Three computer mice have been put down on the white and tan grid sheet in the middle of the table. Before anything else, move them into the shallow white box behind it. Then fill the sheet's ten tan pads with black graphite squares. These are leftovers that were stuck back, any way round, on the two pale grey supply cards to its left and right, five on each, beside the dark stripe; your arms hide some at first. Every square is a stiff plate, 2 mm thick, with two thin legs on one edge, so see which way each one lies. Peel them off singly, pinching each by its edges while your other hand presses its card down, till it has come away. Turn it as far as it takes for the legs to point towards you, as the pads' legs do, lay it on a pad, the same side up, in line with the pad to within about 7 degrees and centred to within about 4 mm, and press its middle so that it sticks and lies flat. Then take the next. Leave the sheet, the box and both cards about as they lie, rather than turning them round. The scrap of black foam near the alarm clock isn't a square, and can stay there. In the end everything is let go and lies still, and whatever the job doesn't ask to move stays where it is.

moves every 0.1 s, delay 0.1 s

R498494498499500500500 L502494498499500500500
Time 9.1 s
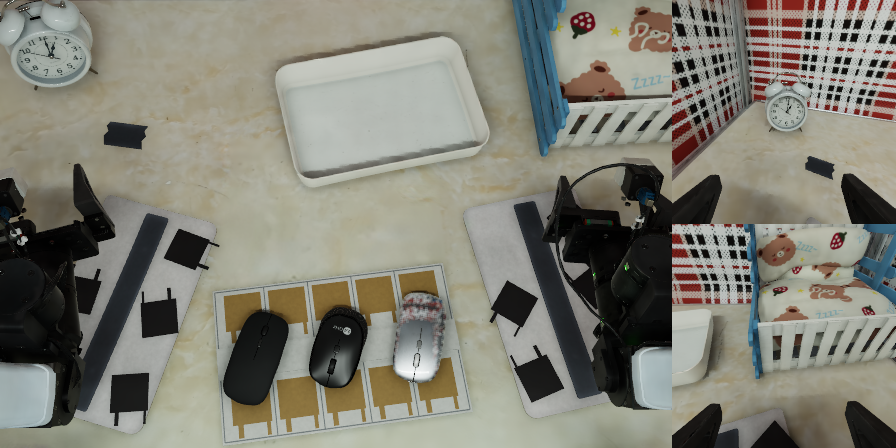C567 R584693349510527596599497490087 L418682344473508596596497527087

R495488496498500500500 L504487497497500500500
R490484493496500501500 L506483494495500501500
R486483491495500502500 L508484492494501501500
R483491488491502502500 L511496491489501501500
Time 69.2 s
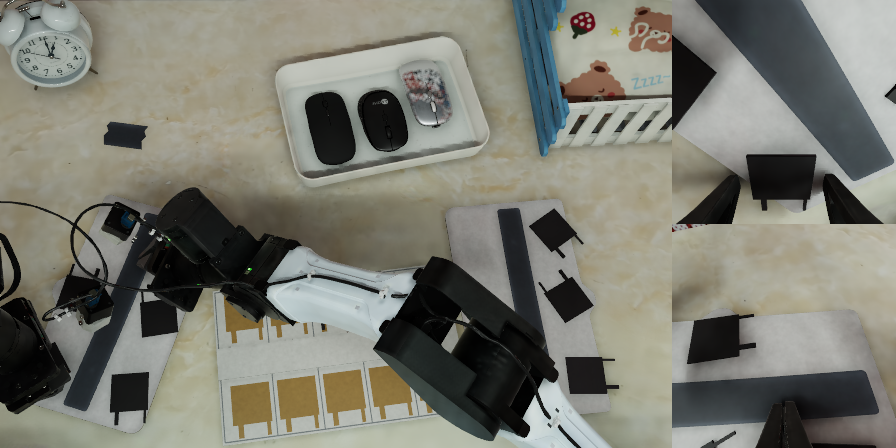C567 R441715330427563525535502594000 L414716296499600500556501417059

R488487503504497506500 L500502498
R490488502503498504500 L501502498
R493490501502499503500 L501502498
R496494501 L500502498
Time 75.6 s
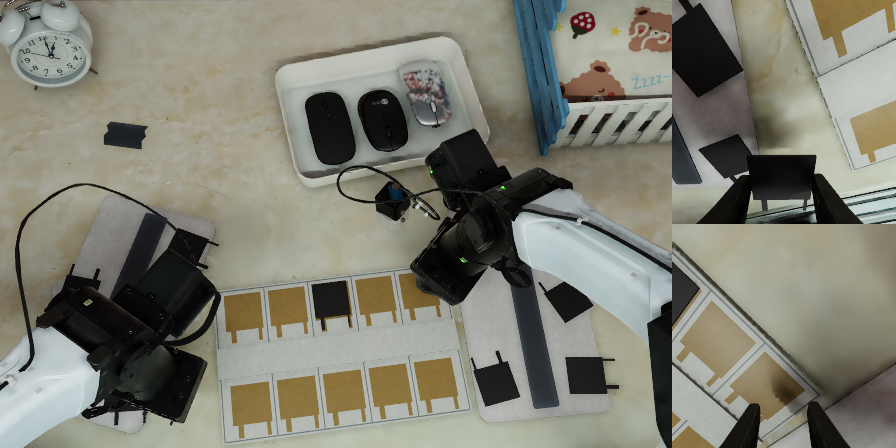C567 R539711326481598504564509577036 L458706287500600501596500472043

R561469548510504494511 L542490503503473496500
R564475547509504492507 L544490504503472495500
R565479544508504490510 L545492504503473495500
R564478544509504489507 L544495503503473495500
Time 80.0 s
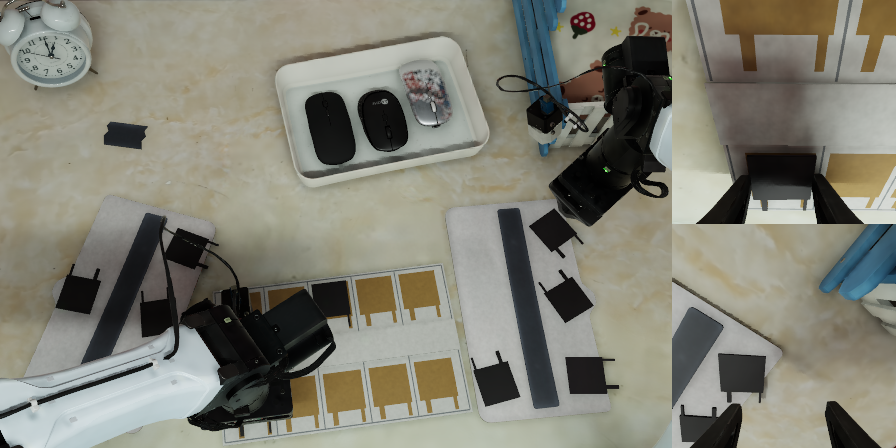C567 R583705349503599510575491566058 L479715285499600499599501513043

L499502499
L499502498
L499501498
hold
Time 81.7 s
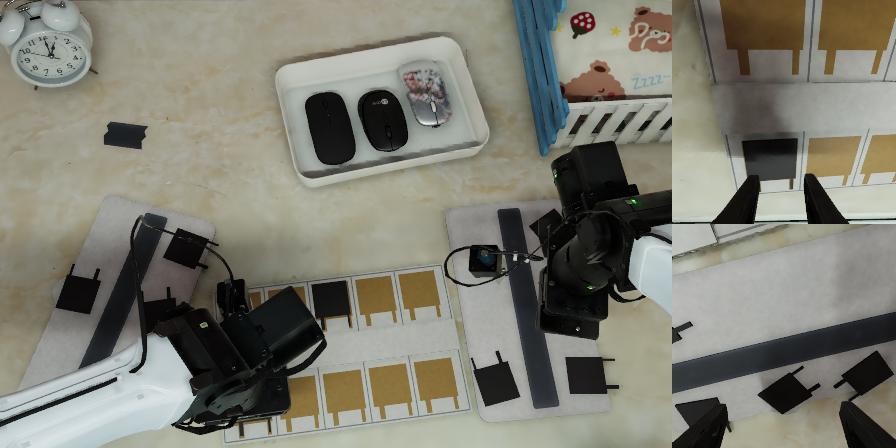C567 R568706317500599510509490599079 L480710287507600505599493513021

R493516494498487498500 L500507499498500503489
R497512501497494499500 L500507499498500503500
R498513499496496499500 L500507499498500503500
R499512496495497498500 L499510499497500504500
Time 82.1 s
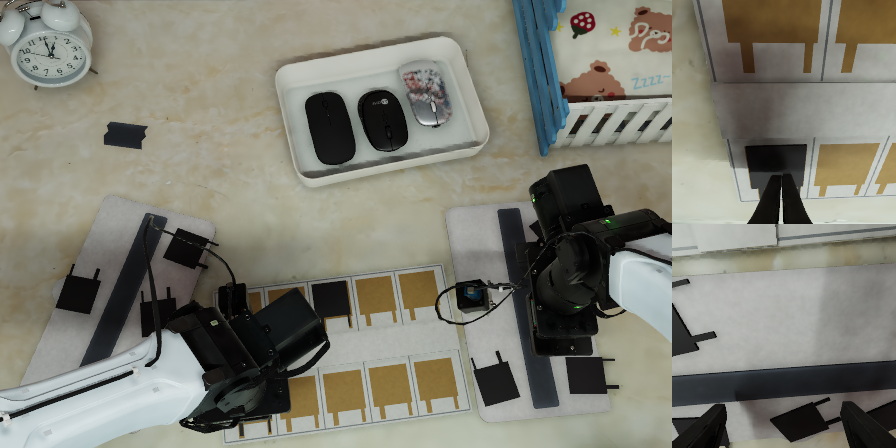C567 R567712314501600506496494600080 L479713286502600502599498513000

R499510495495498499500 L499511499497500504500
R499509495496498499500 L500511499498500503500
R499508496496498499500 L500512499498500503500
R499507497497498499500 L500513499
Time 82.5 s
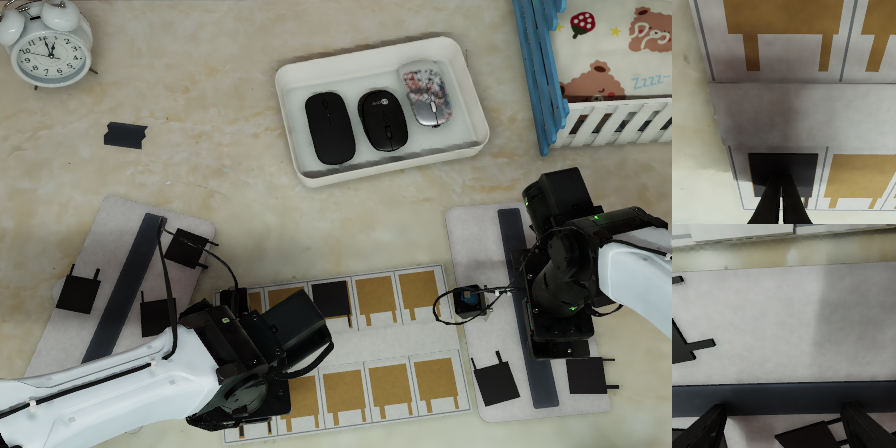C567 R567716312502600501495499600080 L478715285498600499599502513000

R499506497 L500514499
R501506497498498499500 L499514498
R504506498498496499500 L499514498
R509506500498494499500 L503500501502500498500
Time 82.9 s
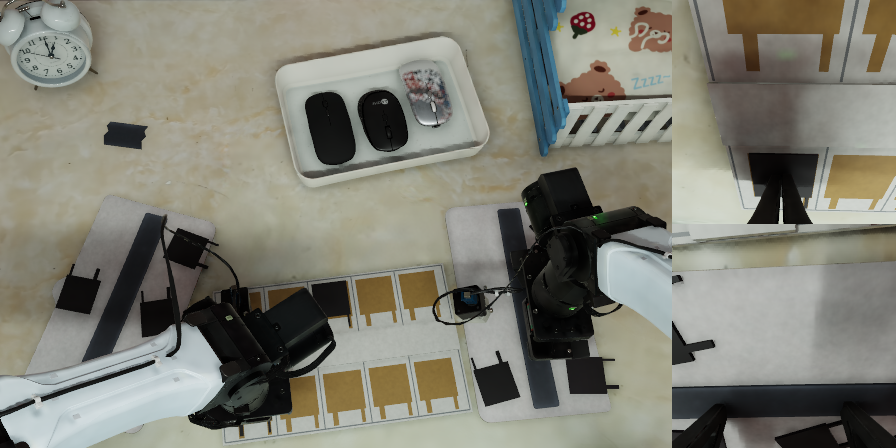C567 R567716312502600501494499600080 L478715285498600498599503513000

R513506501498492500500 L507486504505500494500
R517506503498492500500 L510473507508500489500
R520506504498491498500 L515461511512500484500
R523506505498492496500 L513467510510500487500
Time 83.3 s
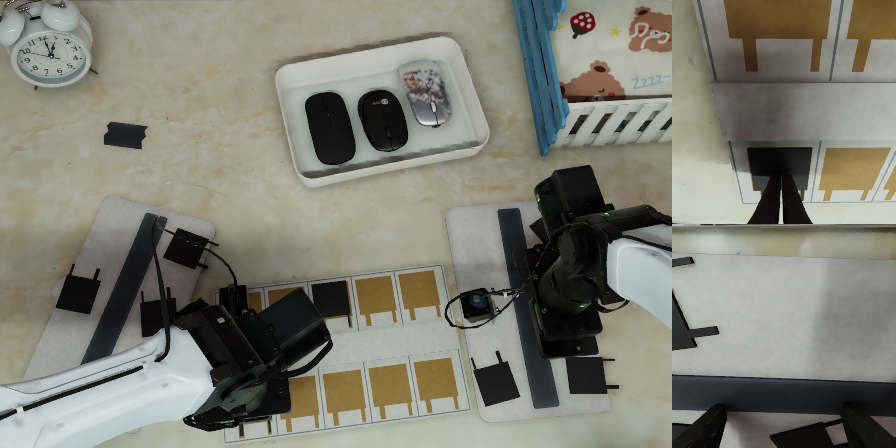C567 R568716313498600501487499599080 L479712286503600502599497513000

R524506504498492496500 L508481505506500492500
R522506503498494495500 L504494502502500497500
R520506502498495495500 L504496502
R516504500498497494500 L504496502
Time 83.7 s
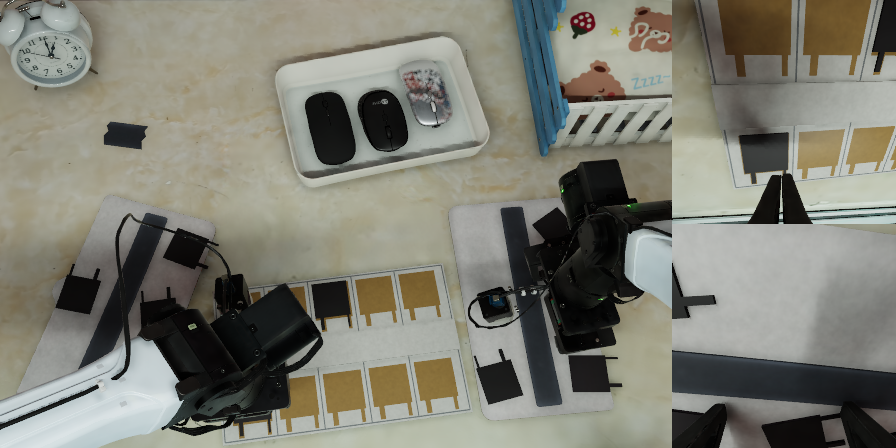C567 R572716315495600501479498598080 L481706287510599508599489513000

R514502500499499494500 L504496502
R512495502501500494500 L504496502
R511488504504501494500 L504497502
R510480508508502495500 L503497502
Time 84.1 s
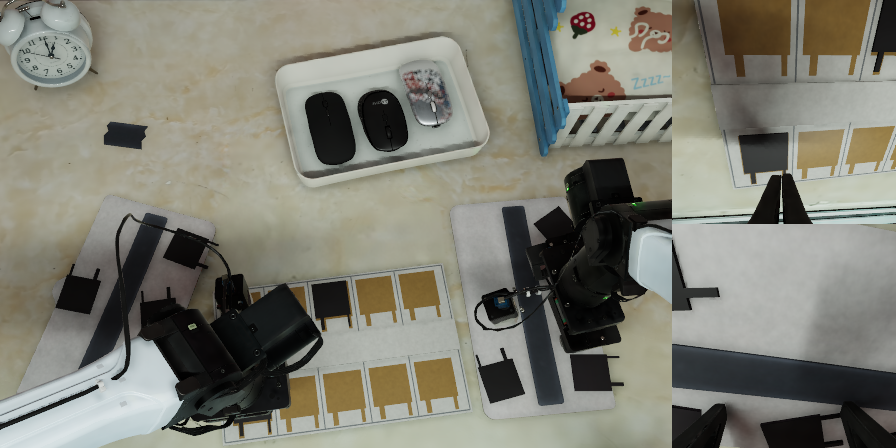C567 R573716316496600501477498597080 L481706288511599508599489513000

R509471511512502496500 L503497502
R504468511513501498500 L502497501
R502469509512501499500 L502498501
R503479511507506500500 L501498501
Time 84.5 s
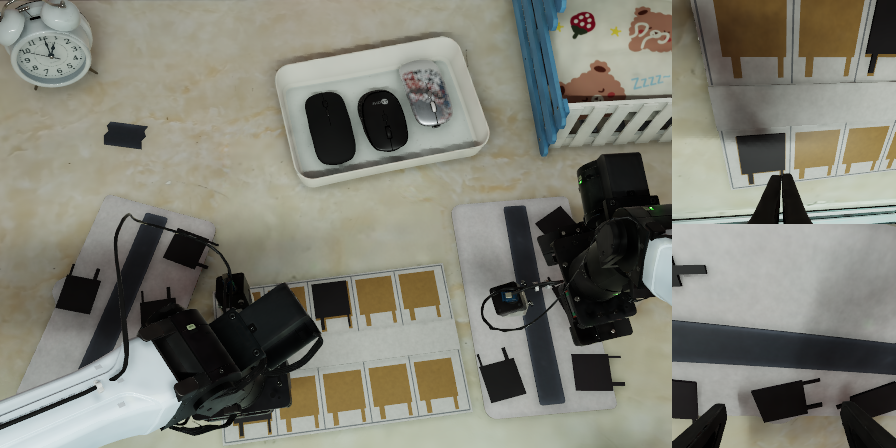C567 R576709319499599514478486596080 L482706288512599508598487513000

R504487513503512501500
R506491523501522502494
R507493531500531503494
R509494539499541505491
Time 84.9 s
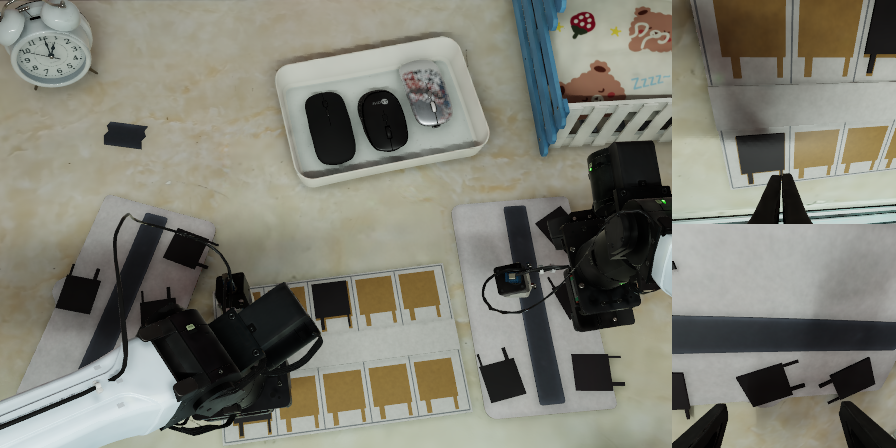C567 R577707323500599516489484598076 L482706288512599508598487513000

R511494544498548506494
R512493545498551506491
R511494543498552506494
R509495534498547506493
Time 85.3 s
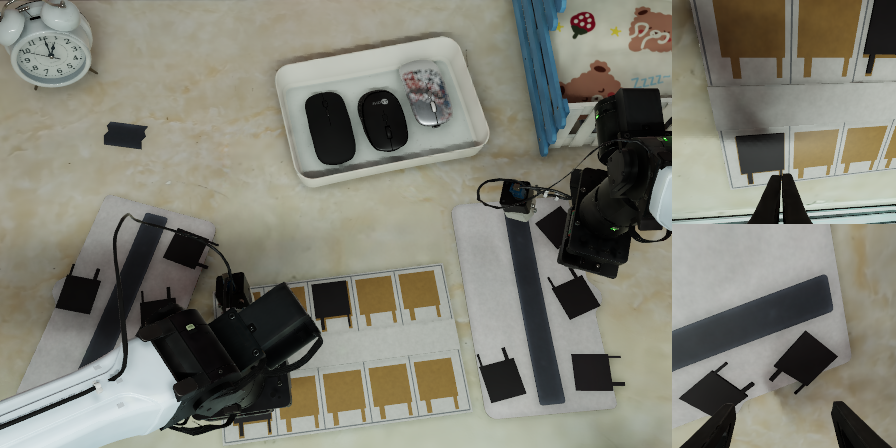C567 R580707338502599514532486594066 L482706288512599509598487513000

R508495528497543505500
R505495520497534504500
R504495517498528503500
R502496508499518502500
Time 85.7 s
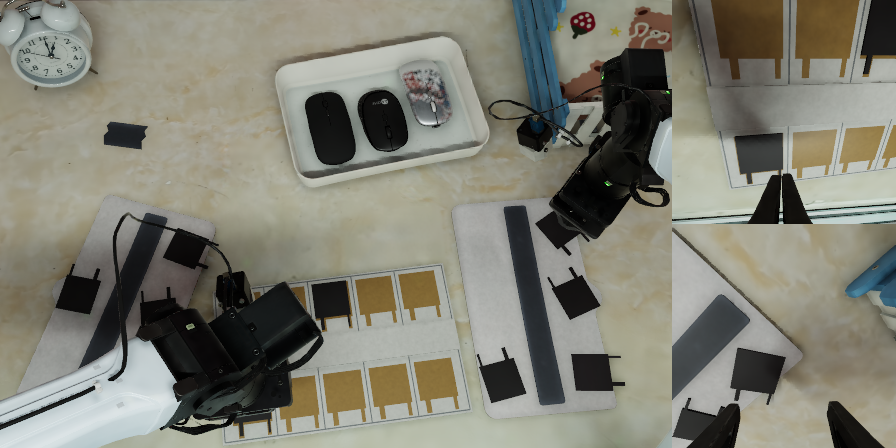C567 R582706347502599512565490575061 L482705288512599509598487513000

R501496504499512501500
R500496501499507500500
R500496502500504500500
R500496503
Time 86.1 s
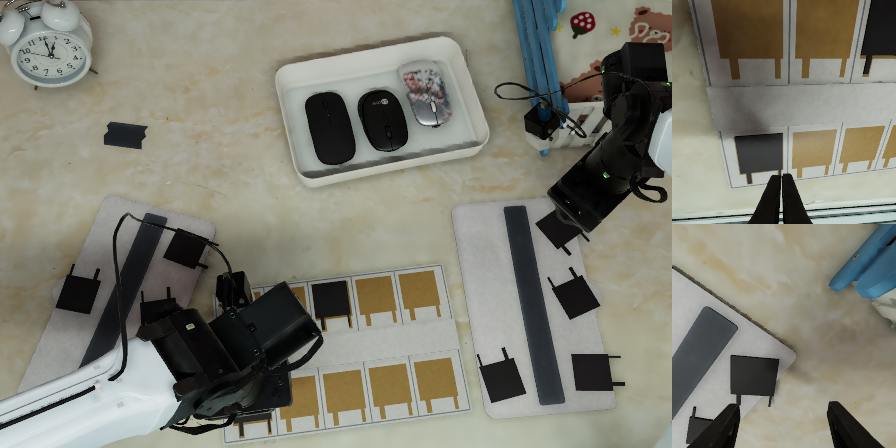C567 R582706348503599510573491568061 L482705288512599509598487513000

R500496504
R500496504
R500498503
hold
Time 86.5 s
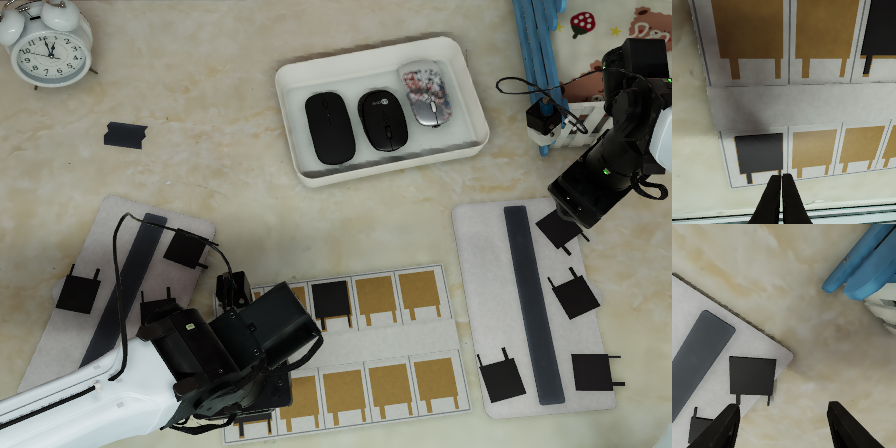C567 R583705349503599511574491566061 L482705288512599509598487513000

hold
hold
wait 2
L506495500501502499500
L512490500502505498500
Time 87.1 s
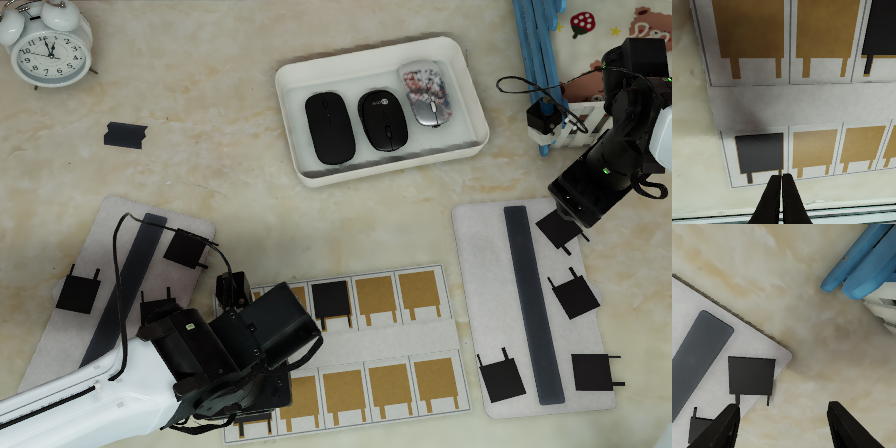C567 R583705349503599510575491566061 L482705288512599509598487513000

L528490501504513495500
L541493502506520493500
L557498502509528492500
L569502504511532490500
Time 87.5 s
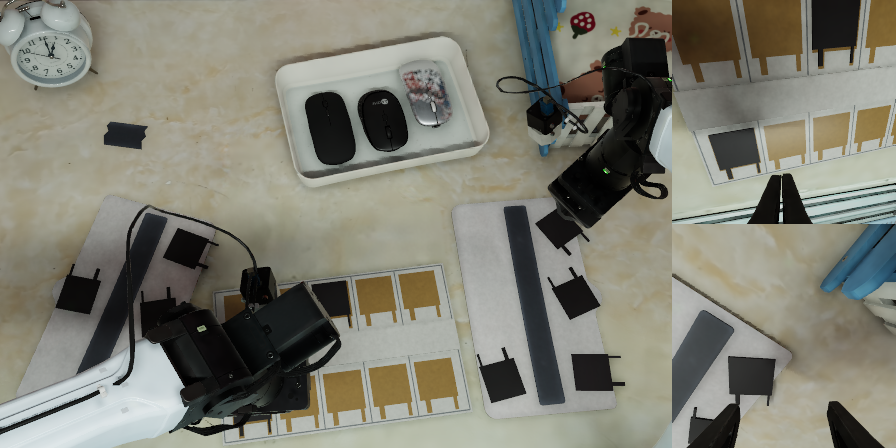C567 R583705349503599510575491566061 L492701288520597511598481496000

L577502506514535488500
L581500508517536486500
L583499509520536486500
L585498509522537486500
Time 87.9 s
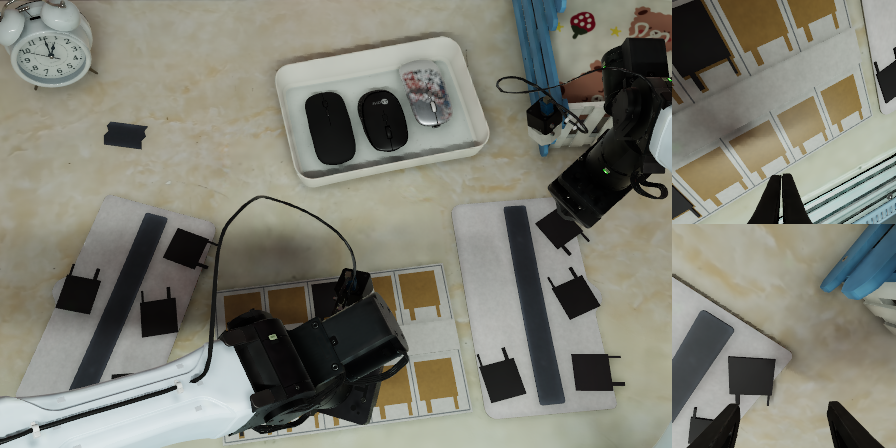C567 R583705349503599510575491566061 L514702289534593514588474461000

L585497509524536486500
L585496509526535486500
L585496508528534486500
L585496508529533486500
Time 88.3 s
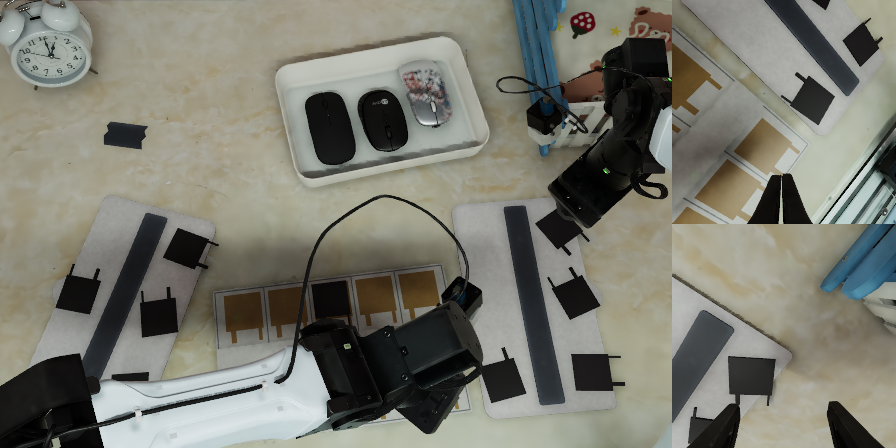C567 R583705349503599510575491566061 L535702291548586517568475432000

L582498509531530487500
L578498509531528487500
L561510508526522490500
L546521507521516492500
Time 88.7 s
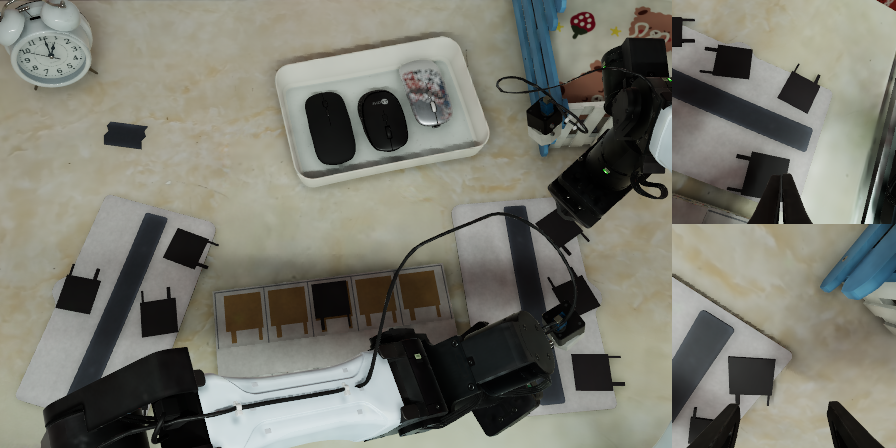C567 R583705349503599510575491566061 L561703293564574520539491408000

L527526505514510494500
L517526504509505495500
L512520503506503495500
L509519502505502496500
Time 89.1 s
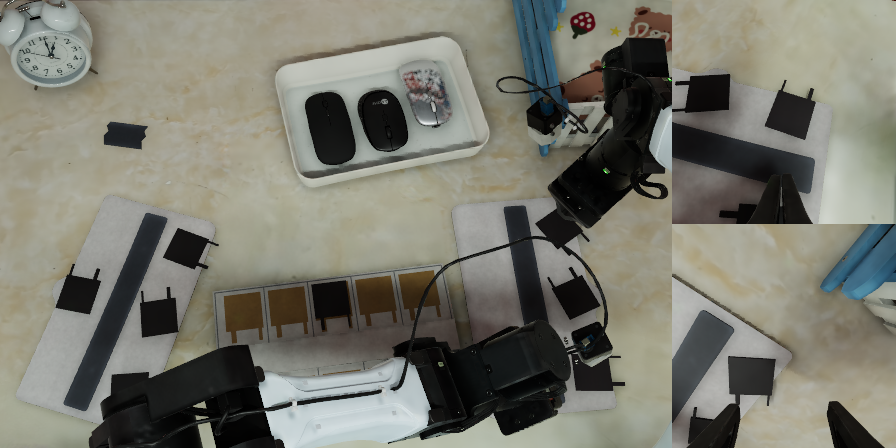C567 R583705349503599510575491566061 L566709294568570522532498405000

L505525501504501497500
L502531500503501499500
L500533499
L500532499
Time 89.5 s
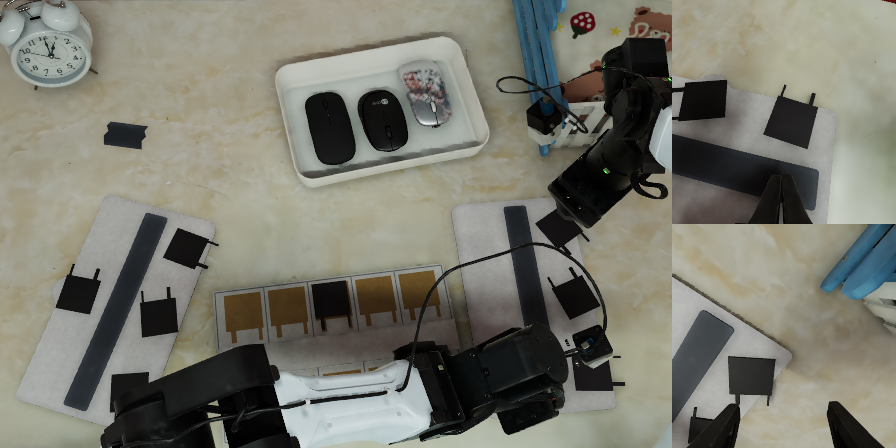C567 R583706349503599510575491566061 L568712294569569522531499405000

L503526499
L505522500
L508520501
L510520501
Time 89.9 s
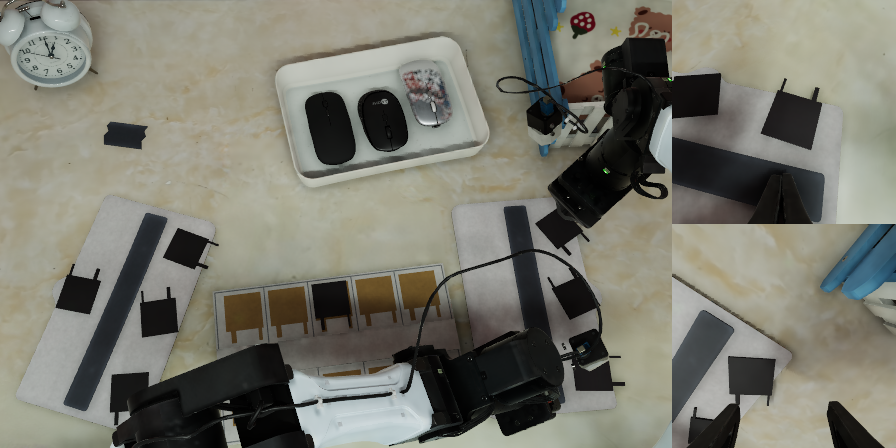C567 R583706349503599510575491566061 L568715295570568523531499405000

L513520502
L513520501
L513520501
L513521501
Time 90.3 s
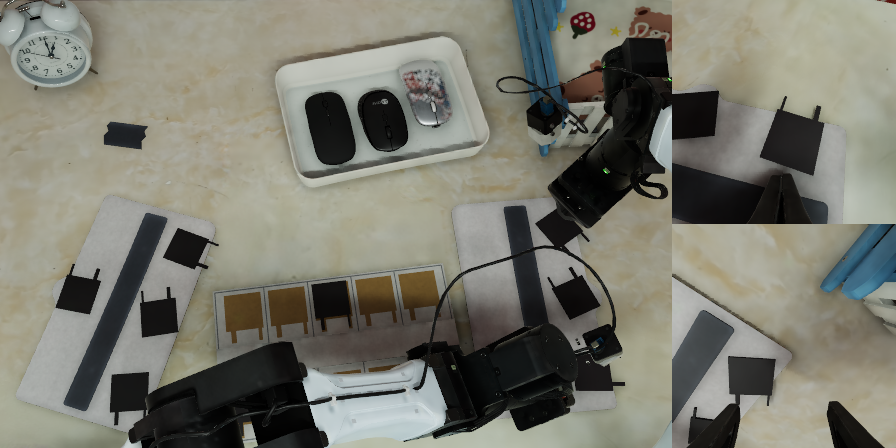C567 R583706349503599510575491566061 L574716296571566523531499405000

L511519500
L509519500
L505520499
L503521498
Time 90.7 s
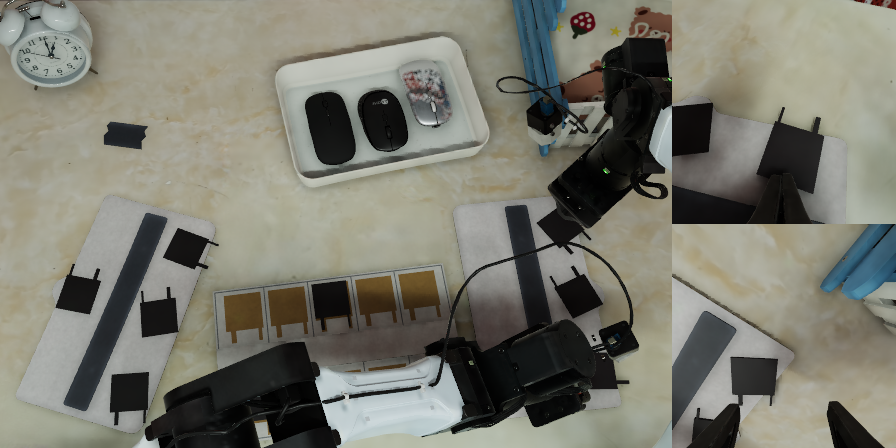C567 R583706349503599510575491566061 L577715297571566523531500405000

L504510499501500501500
L505498499502500499500
L505491499
L505485499
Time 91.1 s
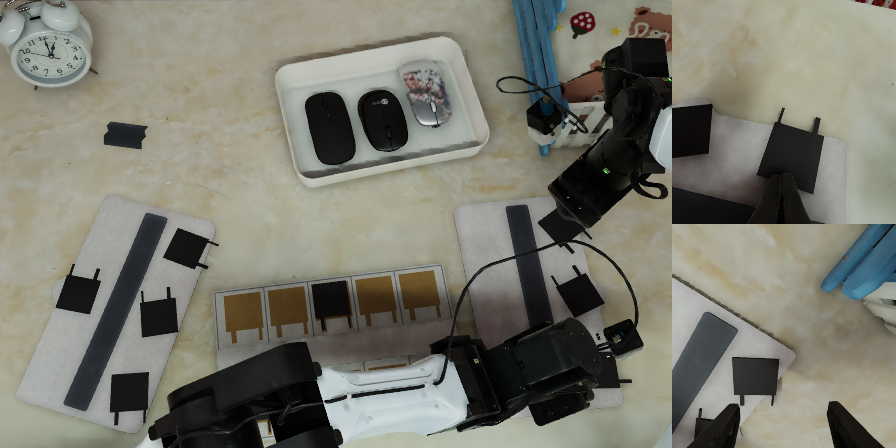C567 R583706349503599510575491566061 L578715297571567523531500405000

L503482499501500499500
L500479498501500500500
L501476498
L504473499
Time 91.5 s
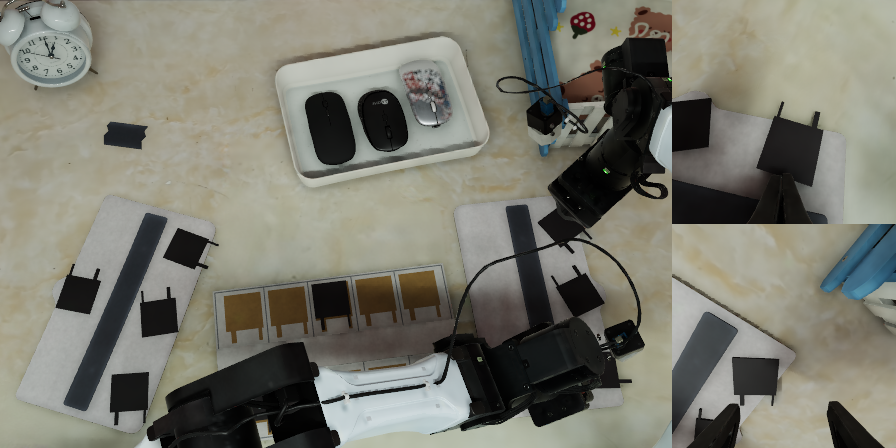C567 R583706349503599510575491566061 L576715297568570522531500405000

L506476500502500496500
L507481500502500496500
L506485500502500496500
L506486500502500496500
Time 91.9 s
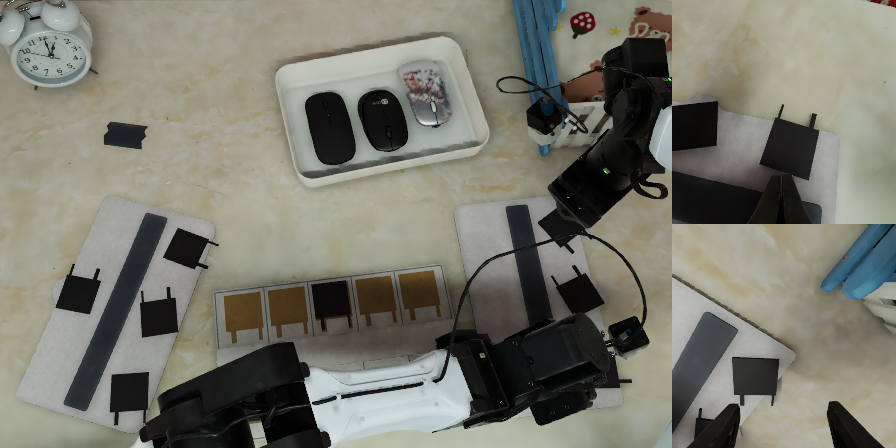C567 R583706349503599510575491566061 L576712297567571522531500405000

L507485500502500496500
L507485500502500495500
L507486500502500495500
L506488500502500496500
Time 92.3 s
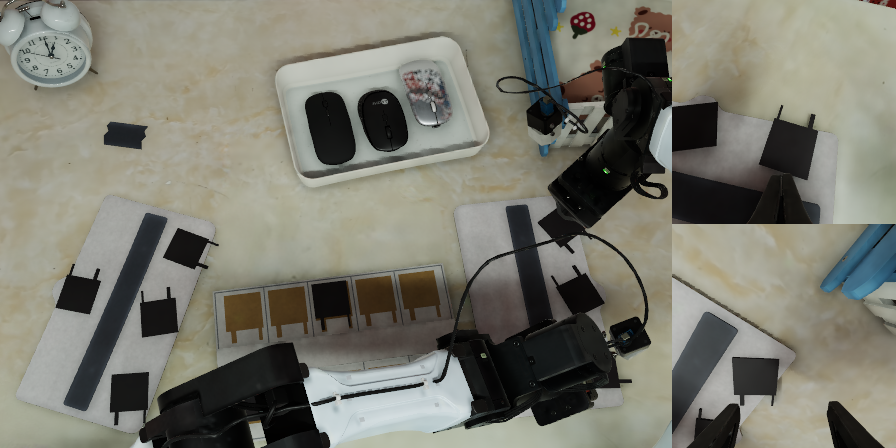C567 R583706349503599510575491566061 L576711297567571522531500405000

L504492501502500497500
L502496501
L501499501
hold
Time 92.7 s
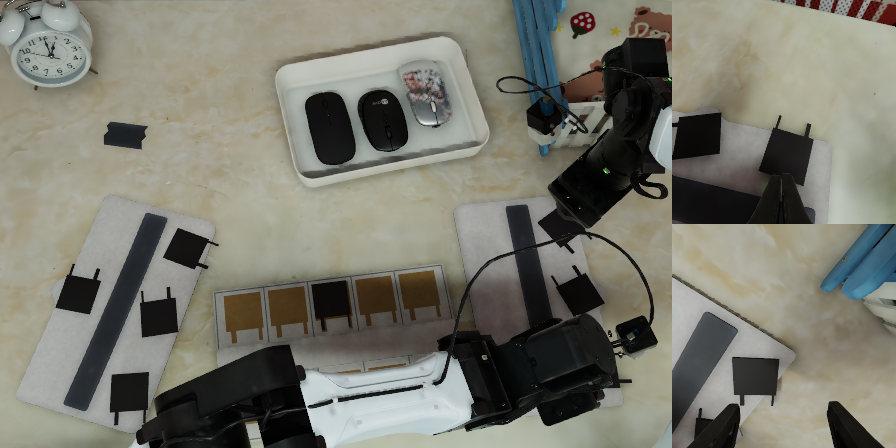C567 R583706349503599510575491566061 L578708297570568523531501405000

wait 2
L499502500
L499502500
L499502500
hold
L499502500
hold
R497498496500504501500 L498492503
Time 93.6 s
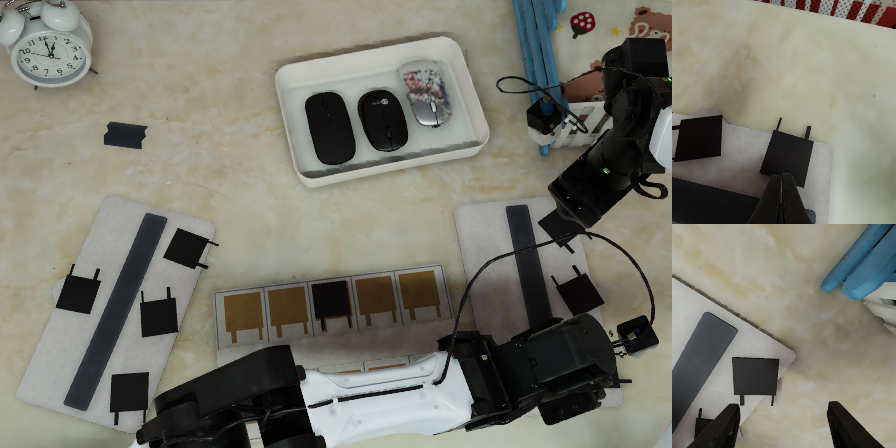C567 R583706349503599510575491566061 L578708297570568523531501405000

R493496493500507501500 L496483506499499501500
R491498490500509502500 L490481519499496501500
R489500488501510502500 L486480531499494500500
R491497492502507501500 L479489546499491500500
R493492498503505501500 L474499555499489501500
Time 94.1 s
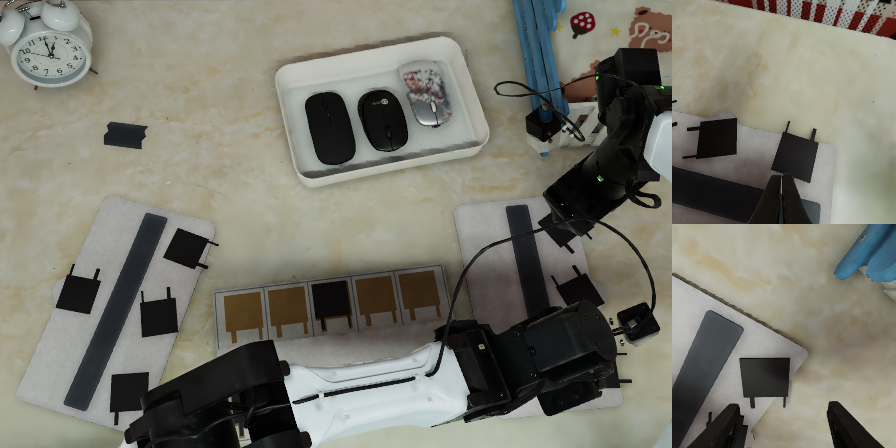C567 R581708345503600506580494560061 L575702303569567527535501406000

R496491502503503501500 L477516544499491502500
R497493501502502500500 L483529528499494502500
R497497500501502500500 L490534511498498502500
R497501499 L496537500
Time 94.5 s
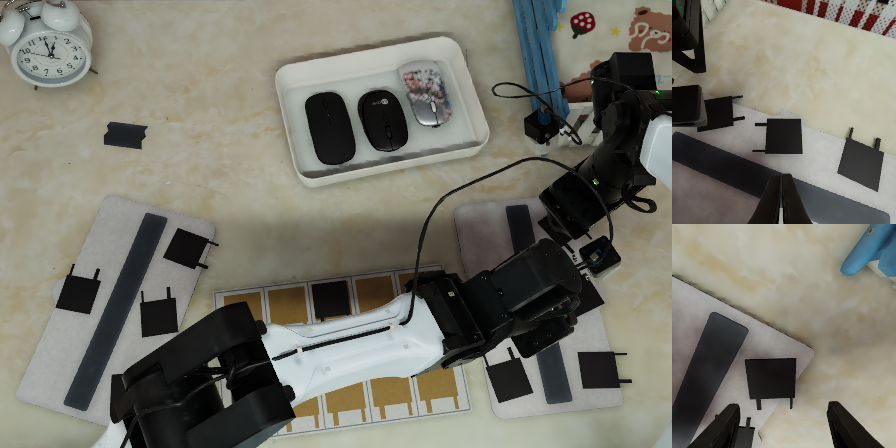C567 R581708345503600507581494559061 L570703316567566533544501410000

R497505498499501500500 L498534499
R497510496497501500500 L497533499498500503500
R497513495496501500500 L495534499498500504500
R497516494495501500500 L495533498497500505500
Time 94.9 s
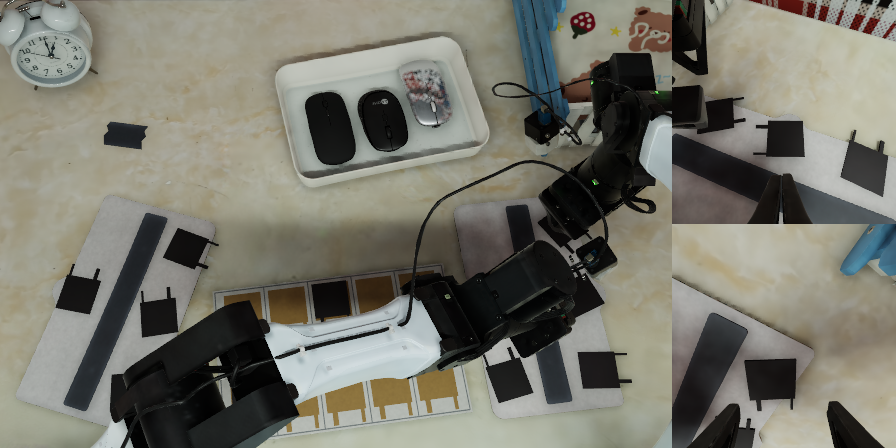C567 R581709345503600506581494558061 L570703317569564534544501410000

R497515494495501500500 L495533498497500505500
R497514494495500500500 L495533498497500505500
R497512494496500500500 L495529498497500505500
R497511495496500500500 L495518498498500503500
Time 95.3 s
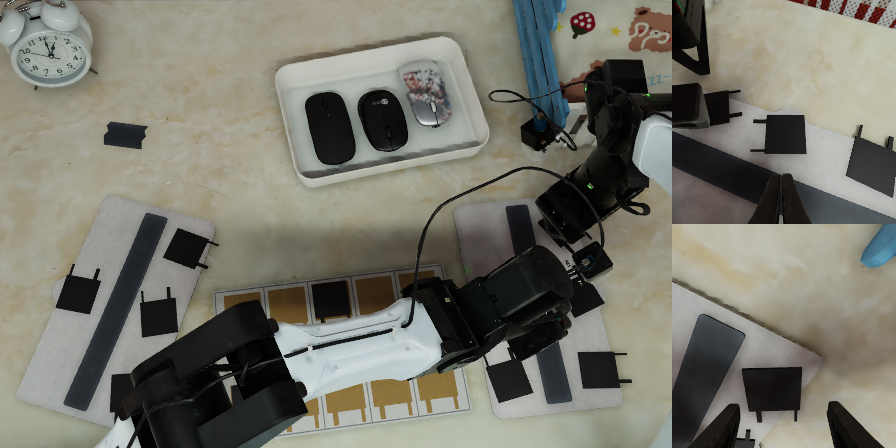C567 R581713344503600502581496558061 L570708316567566533544501410000

R497509495497500500500 L498505500
R497509495497500500500
R497507495 L501496501
R497507495 L501496500
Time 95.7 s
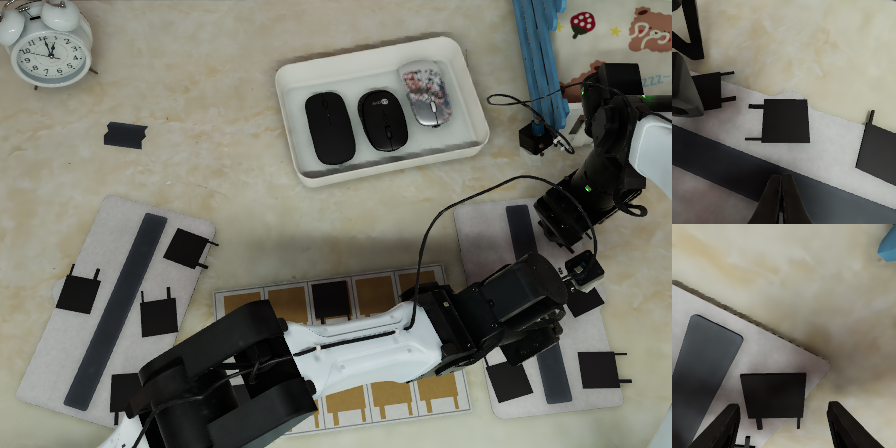C567 R581715344503600501581497558061 L568712316565568533544501410000

R497507495497500500500 L501496500
R497508494497500500500 L501497500
R497508495497500500500 L501497500
R497507495 L501497500
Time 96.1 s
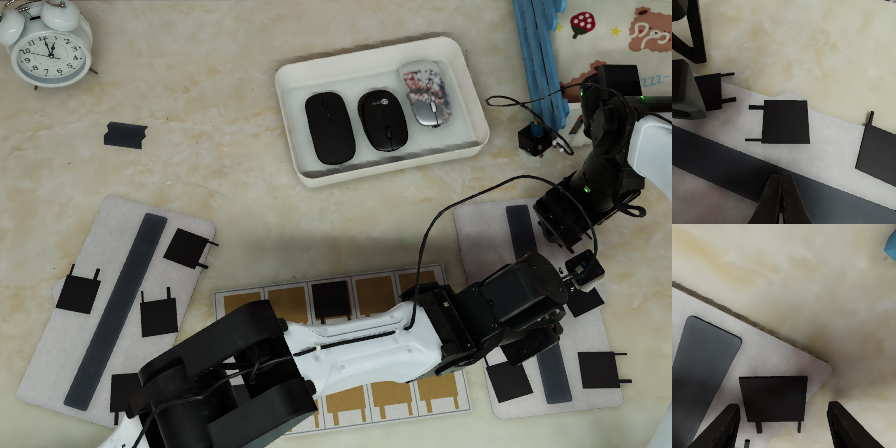C567 R581715343503600500581498558061 L569712316565568533544501410000

R497506495 L501497500
R497506495 L500498500
R497505495 L500498500
R497505495 L500498500
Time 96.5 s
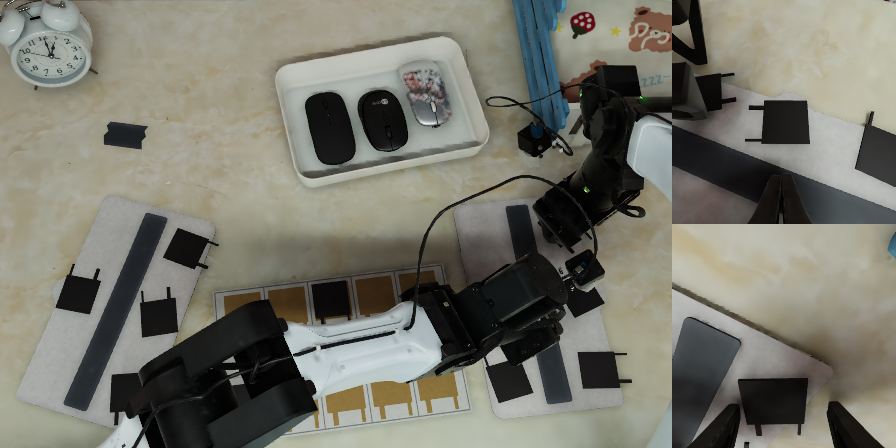C567 R581716343503600500581498558061 L569712316566568533544501410000

R497505495 L500498500
R497505495 L500498500
R498505495 L500498500
R498503496
R499502497
R499502497 L500498500
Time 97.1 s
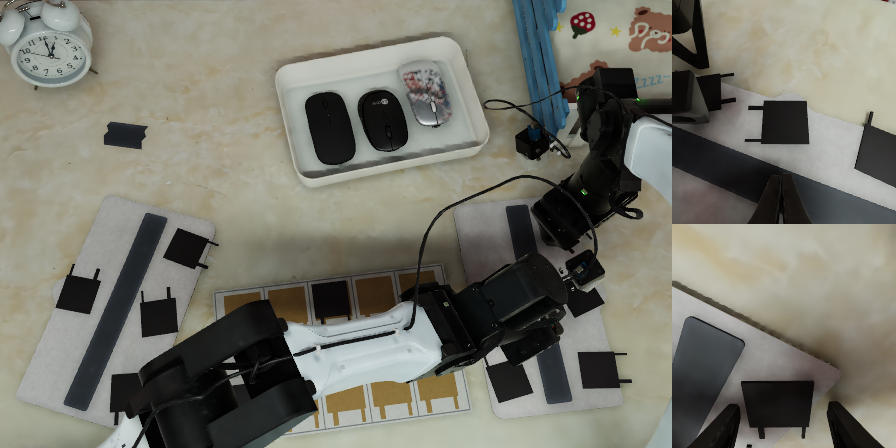C567 R580717343503600499581498558061 L569712316566568533543501410000

R499502498
R499502498 L500498500
R499502498
R499502498
R499502498
R499502498 L501498500
R499502498 L501498500
R499502498 L500498500
R499502498 L500506501
R499502498 L500515501
R499502498 L497523498
R499502498 L493531496
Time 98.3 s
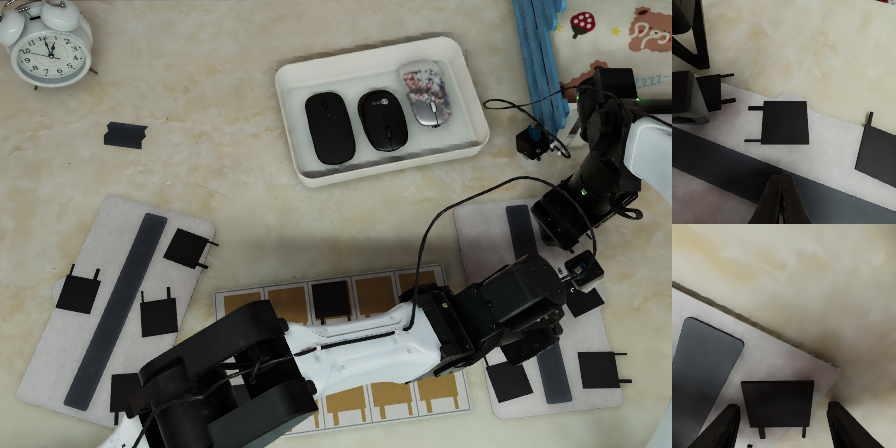C567 R580717343503600499582498558060 L569712316566567533543501410000

R499502498 L494529496
R499502498 L497522498
R499502498 L499518499
R499502498 L498519500
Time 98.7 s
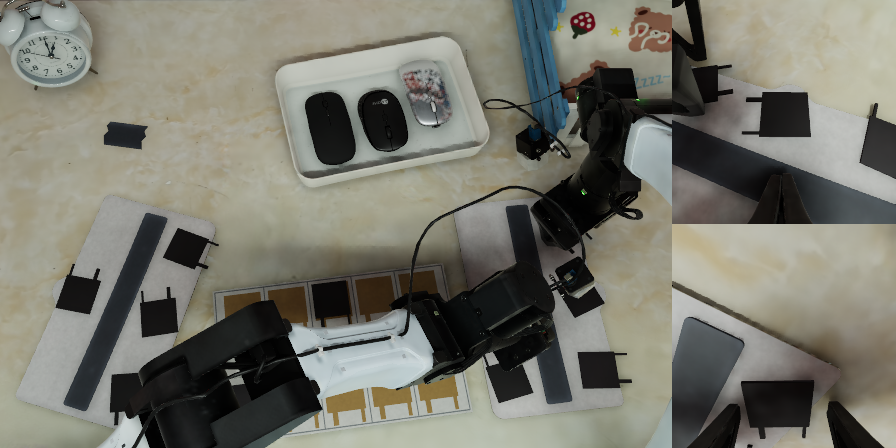C567 R580717343503600499582498558060 L568715315568566533543501410000

R499502498499500500476 L497520499499500503500
R499502498499500500476 L497520499498500503500
R501502500499500500487 L496518498498500504500
R501501499499500500494 L495518497498500505500
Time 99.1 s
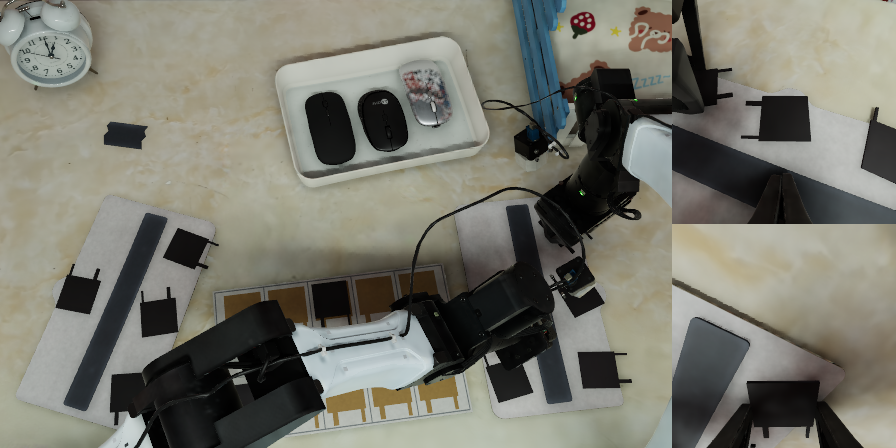C567 R580717342503600499581498558043 L569715316569564534544501410000

R501501499499500500494 L494518496498500505500
R501501499499500500494 L493517497497500505500
R501501499499500500504 L492517498497500506500
L492517497497500506500
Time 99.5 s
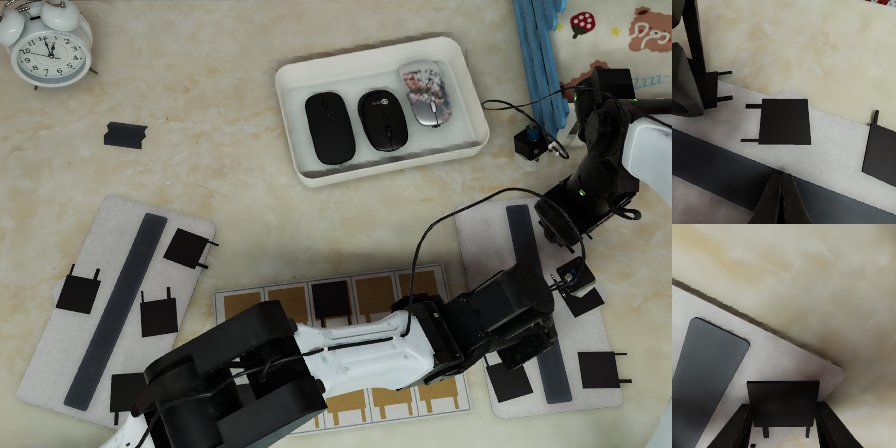C567 R580717342503600499581498558043 L569715316569563534544501410000

R501497501500500500500 L493517495497500506500
R501494502501500500500 L492517495497500506500
R501490503503500500500 L492517496497500506500
R501486504504500500500 L493515497498500505500
R501482505505500500500 L493515496498500505500
R501477506507500500500 L493515496498500505500
R501472506506500500500 L492516496497500505500
R501466506506500500500 L492516497497500506500
R501463507507500500500 L498506499498500504500
R501461509508500501500 L505495502499500502500
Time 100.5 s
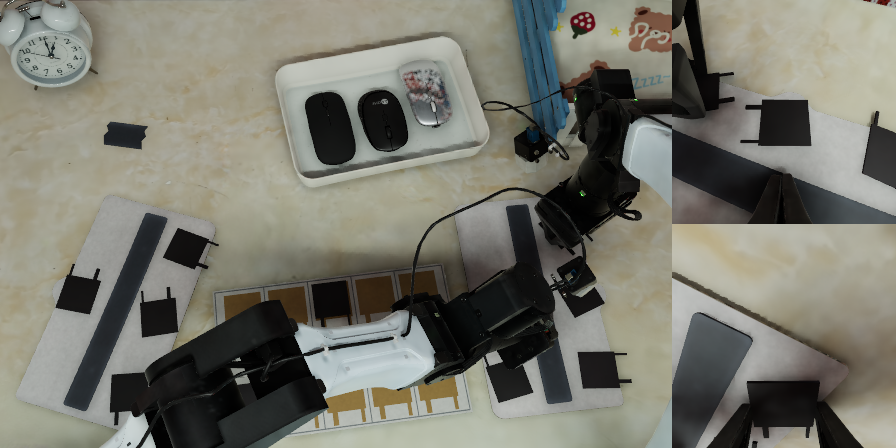C567 R580716341503600497581499558043 L569715316569563534544501410000

R501461512509500501500 L504488501
R501462514509500501500 L501483500
R501463514509500500500 L497466498499500502500
R501463513509500500500 L495448498499500503500
